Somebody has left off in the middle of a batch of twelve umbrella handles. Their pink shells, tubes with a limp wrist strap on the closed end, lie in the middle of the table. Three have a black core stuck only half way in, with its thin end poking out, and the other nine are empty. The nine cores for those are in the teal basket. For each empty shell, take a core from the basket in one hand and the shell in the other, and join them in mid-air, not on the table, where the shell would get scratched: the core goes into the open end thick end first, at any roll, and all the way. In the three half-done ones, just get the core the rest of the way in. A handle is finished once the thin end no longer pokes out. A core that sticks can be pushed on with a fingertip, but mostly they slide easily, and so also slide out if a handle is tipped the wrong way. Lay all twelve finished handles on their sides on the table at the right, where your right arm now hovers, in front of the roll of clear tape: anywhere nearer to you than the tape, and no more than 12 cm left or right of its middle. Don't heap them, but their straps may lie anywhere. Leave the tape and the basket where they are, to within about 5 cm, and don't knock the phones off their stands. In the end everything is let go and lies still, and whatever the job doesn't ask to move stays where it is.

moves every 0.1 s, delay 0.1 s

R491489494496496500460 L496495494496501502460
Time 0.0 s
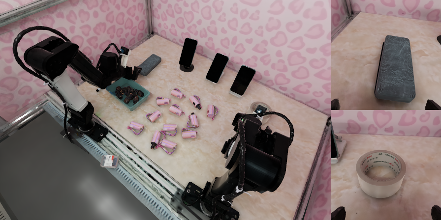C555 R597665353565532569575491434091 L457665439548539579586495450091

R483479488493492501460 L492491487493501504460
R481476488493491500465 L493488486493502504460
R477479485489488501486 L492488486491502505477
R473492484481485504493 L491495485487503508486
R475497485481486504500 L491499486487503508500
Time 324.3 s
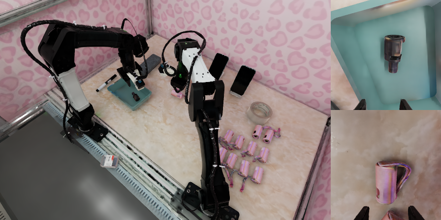C555 R516668401492599512547493588040 L459667407499600500417499444034

hold
hold
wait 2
R496508503500501500500 L498508492500500500492
R492515506500502500500 L496517486500500500492
R493515506 L496517485500500500495
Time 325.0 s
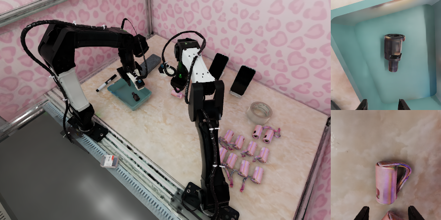C555 R516669401492599512548493588040 L459668407499600500417499444029

R492518506500503500500 L499519489
R492517505 L504517496
R493516505500503500500 L504519497502499498500
R494518503 L503518498
R495518502 L504516498
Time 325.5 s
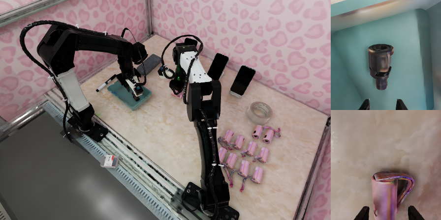C555 R515675403492599511550494587040 L457674404498600499417498444026

R495514502499501500500 L504516498
R495510501 L502516497
R495510500 L501516496
R495510501499500499500 L501516496
R494511501 L501517496
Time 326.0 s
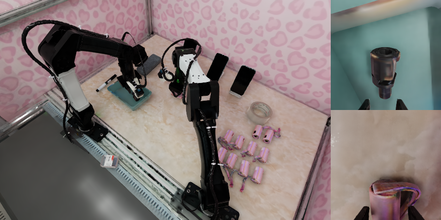C555 R515680403493599509550496586040 L458678405500600500417500444026

R494510501 L501515495
R495506500 L500512495
R496502501 L501509495
R496500501 L500507495
R496501500 L500507495
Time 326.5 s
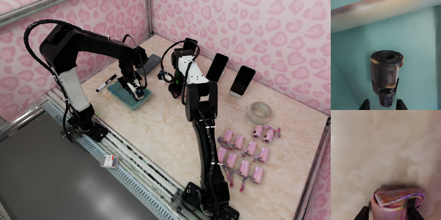C555 R514682403494599508550496587040 L458680405500600501417500444026

R496501500 L500508494
R496501500 L500507495
R497501500 L499504497
hold
hold
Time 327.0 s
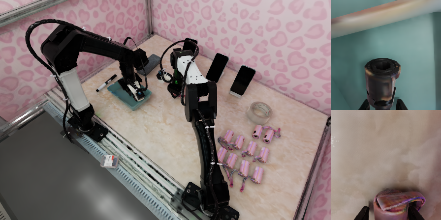C555 R513682404494599509550496586040 L458681403499600500417499444026

hold
hold
hold
hold
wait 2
R501499500499500500461 L500500500500500500473
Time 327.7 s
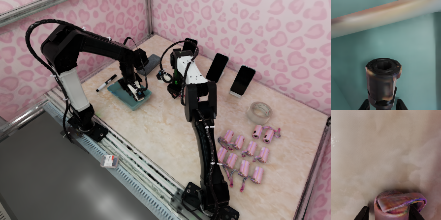C555 R513683403494599509550496586040 L458681404499600500417499444026

R501499500499500500461 L500500500500500500474
R501499500499500500470 L500500500500501500488
R501499500500500500470 L500500500500500500488
R500499500500500501470 L500500500500500500488
hold
